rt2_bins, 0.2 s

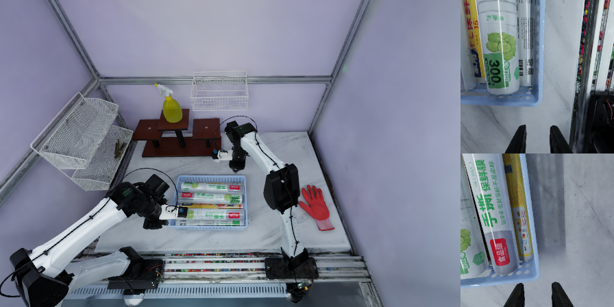R 387 -94 155, 5 12 -99, 99 -14 3, 24. L 146 181 154, 6 -16 -99, -100 1 -6, 24. Camera -119 -71 884, 63 0 -78, -1 -100 -1

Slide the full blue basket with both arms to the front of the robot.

1 128 128 128 128 128 128 187 128 128 128 128 128 128 185
